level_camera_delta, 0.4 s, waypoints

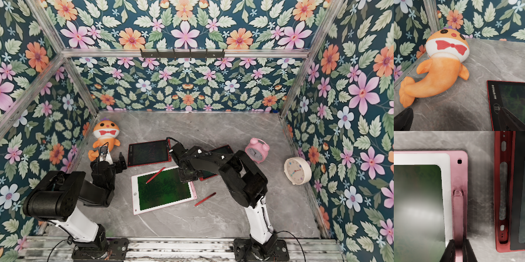R -35 874 424, -4 99 15, 97 0 26, 8. L -412 803 498, -28 28 92, 96 7 27, 93. Camera 898, 0 78 63, 100 0 0

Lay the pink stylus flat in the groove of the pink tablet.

R501504498500500500494 L500500500
